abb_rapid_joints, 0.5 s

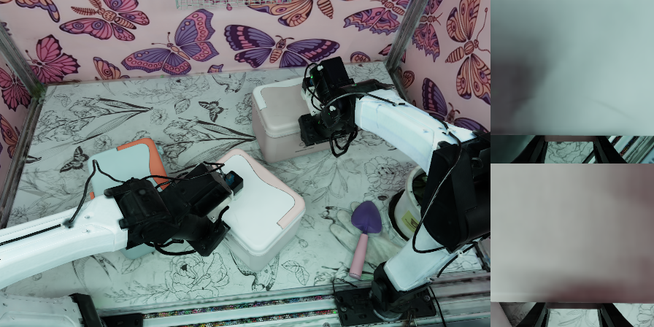R joints 14 93 71 -42 2 3, 376 -212 125, 42 8 -90, 19 -98 0, 43. L joints -63 76 56 -46 -6 -11, 155 39 131, 27 -33 -91, -77 -64 0, 43. Camera -128 5 782, 55 -6 -83, -10 -99 0
T_ROB_R: MoveAbsJ [13.8,93.1,70.7,-42.0,1.9,3.2], vmax, fine, tool0;
T_ROB_R: g_MoveTo 42.6;
T_ROB_L: MoveAbsJ [-62.6,75.7,56.1,-45.8,-6.1,-11.4], vmax, fine, tool0;
T_ROB_L: g_MoveTo 42.6;

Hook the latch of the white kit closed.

T_ROB_R: MoveAbsJ [13.6,92.9,70.1,-42.0,1.5,2.9], vmax, fine, tool0;
T_ROB_R: g_MoveTo 56.4;
T_ROB_L: MoveAbsJ [-62.5,75.9,56.2,-46.6,-5.9,-10.9], vmax, fine, tool0;
T_ROB_L: g_MoveTo 56.5;
